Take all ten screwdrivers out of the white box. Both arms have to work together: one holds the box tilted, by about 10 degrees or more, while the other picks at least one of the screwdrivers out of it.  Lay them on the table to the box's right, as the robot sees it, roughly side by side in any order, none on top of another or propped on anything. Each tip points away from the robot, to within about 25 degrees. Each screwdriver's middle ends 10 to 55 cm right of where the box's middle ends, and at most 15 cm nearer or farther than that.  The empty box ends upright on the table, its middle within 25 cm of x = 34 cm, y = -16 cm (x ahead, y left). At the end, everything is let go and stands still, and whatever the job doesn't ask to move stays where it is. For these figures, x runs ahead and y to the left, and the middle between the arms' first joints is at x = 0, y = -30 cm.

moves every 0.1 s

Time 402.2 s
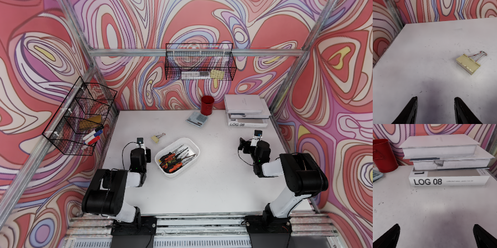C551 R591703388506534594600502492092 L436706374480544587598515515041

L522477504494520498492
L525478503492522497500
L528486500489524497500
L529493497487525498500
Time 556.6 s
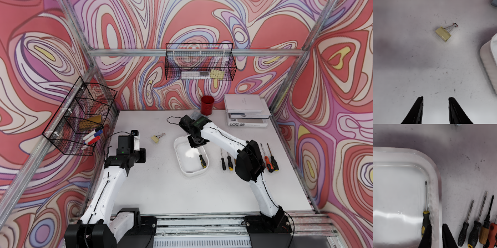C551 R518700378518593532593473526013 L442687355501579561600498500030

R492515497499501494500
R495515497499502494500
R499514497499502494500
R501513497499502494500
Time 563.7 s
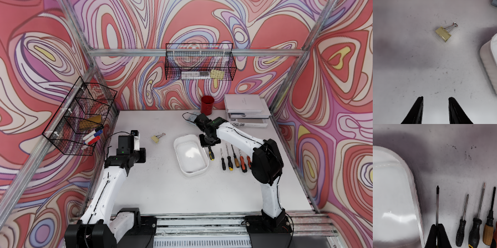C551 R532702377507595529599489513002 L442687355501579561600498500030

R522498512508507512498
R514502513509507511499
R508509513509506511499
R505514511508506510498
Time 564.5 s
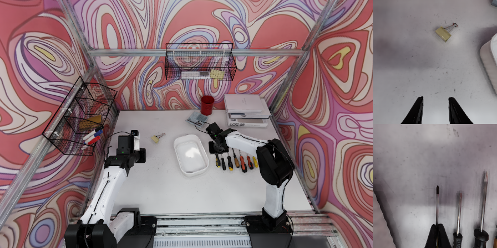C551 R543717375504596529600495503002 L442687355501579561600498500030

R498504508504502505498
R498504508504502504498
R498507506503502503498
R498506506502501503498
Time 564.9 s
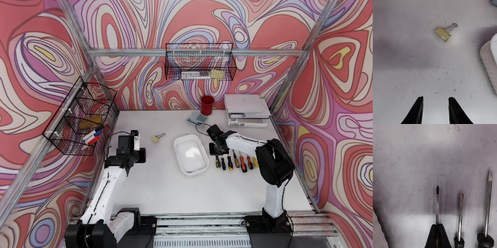C551 R543720374504595530600496502002 L442687355501579561600498500030

R497505507502501502498
R499506505
R500508502500501501498
R501508501
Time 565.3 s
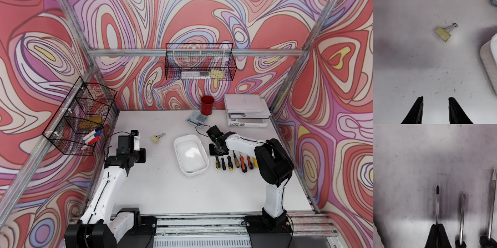C551 R543722374504595529600495502002 L442687355501579561600498500030

R500506502500501501499
R500504503
R499502505
R499501505
R499501505
R499501505
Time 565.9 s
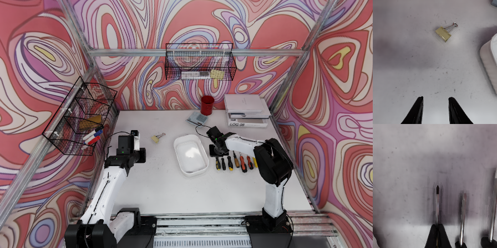C551 R544723374504596529600495502002 L442687355501579561600498500030

R499501505
R499500504
R499499502
R499499501
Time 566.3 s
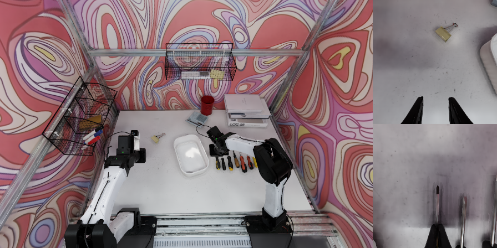C551 R544723374503596529600496502002 L442687355501579561600498500030

R499499501
hold
hold
hold
R500499500500500500514
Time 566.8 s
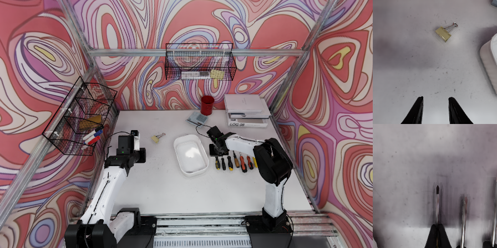C551 R544723375503596529600496501003 L442687355501579561600498500030

R499499500500500500512
R499491500500500500509
R499484500
R500465500
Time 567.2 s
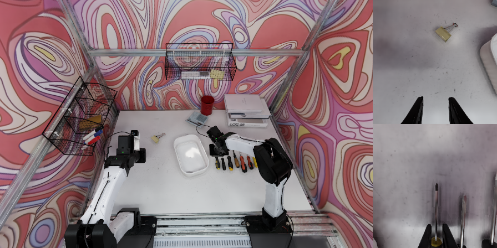C551 R544723374504596528600496501013 L442687355501579561600498500030

R501446500
R510433495503500501500
R520426488504500501500
R535430478504500500500
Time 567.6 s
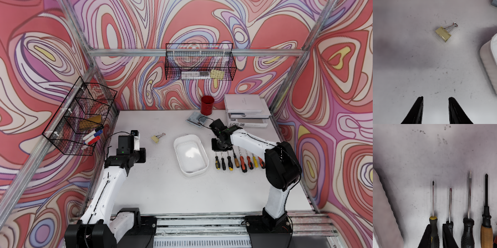C551 R546706374502595531600498500013 L442687355501579561600498500030

R544436473505499499500
R549443468505498498500
R551449464504497497500
R549453465503496496500
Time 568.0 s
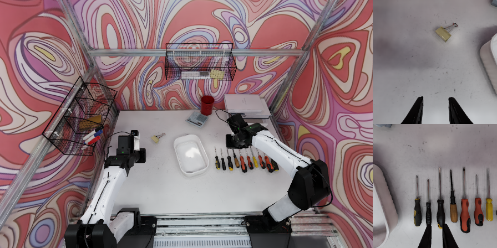C551 R561686367502592539600500497013 L442687355501579561600498500030

R547456466503496496500
R537468471501495496500
R527477475500495497500
R513490483498495497500
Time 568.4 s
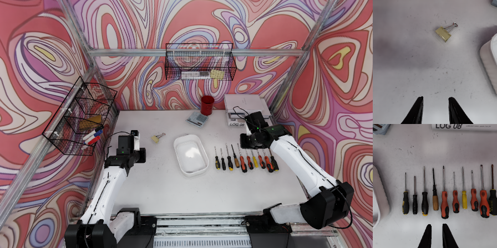C551 R572676360504591542600498496013 L442687355501579561600498500030

R505495488498495498500
R501496492499496499500
R501495495501497499500
R501494496501497499500
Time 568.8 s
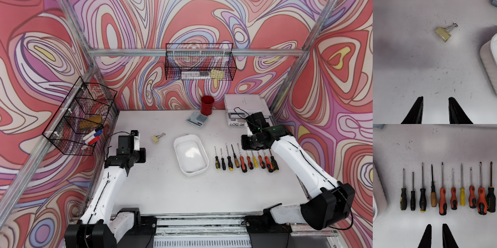C551 R573676359504591540600496498013 L442687355501579561600498500030

R501494496501497500500
R500494497
R500494498
R500496499
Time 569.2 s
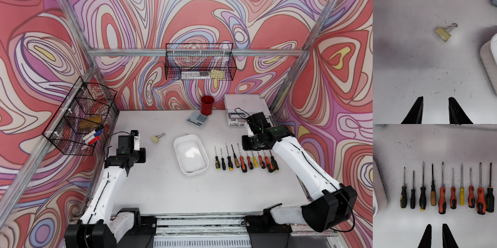C551 R573675358503591541600496501013 L442687355501579561600498500030

R501498501
hold
hold
hold
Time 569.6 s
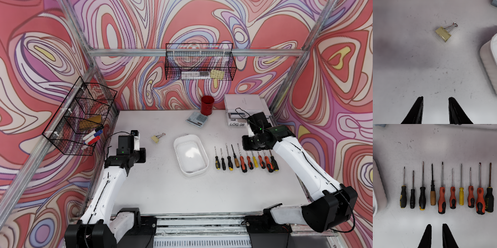C551 R573675358503591541600496501013 L442687355501579561600498500030

hold
hold
hold
hold
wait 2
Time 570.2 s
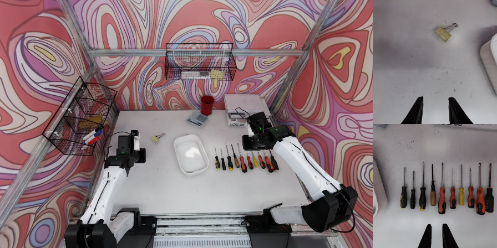C551 R573675358503591541600496501013 L442687355501579561600498500030

hold
hold
hold
hold
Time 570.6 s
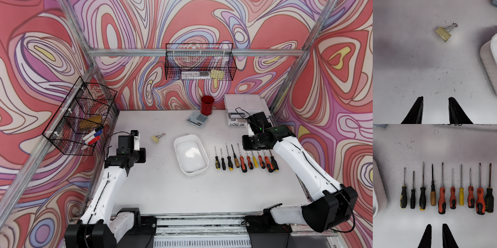C551 R573675358503591541600496501013 L442687355501579561600498500030

hold
hold
hold
hold
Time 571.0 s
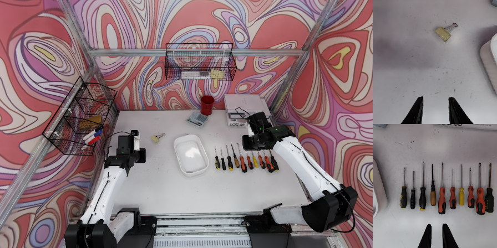C551 R573675358503591541600496501013 L442687355501579561600498500030

done
